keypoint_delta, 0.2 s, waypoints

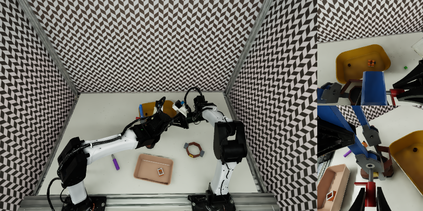R 65 736 483, -92 39 1, 15 34 93, 14. L -2 673 481, 14 45 88, 99 1 -16, 12. Camera 892, -1 77 63, 100 1 0

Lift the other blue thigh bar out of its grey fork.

R500501498503506513499496487 L500503501490502500513503497
